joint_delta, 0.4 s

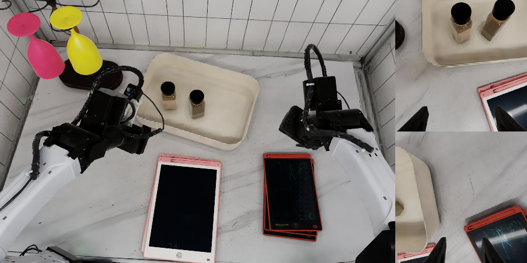R joints 9 92 75 -48 0 38, 378 -243 154, 40 7 -91, -43 -87 -26, 40. L joints -22 82 64 -37 -2 -2, 347 168 170, 53 -20 -82, -36 -93 0, 75. Camera 14 -3 877, 43 1 -90, 5 -100 1

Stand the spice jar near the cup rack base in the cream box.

R500500500500500500501 L497479489483498497501
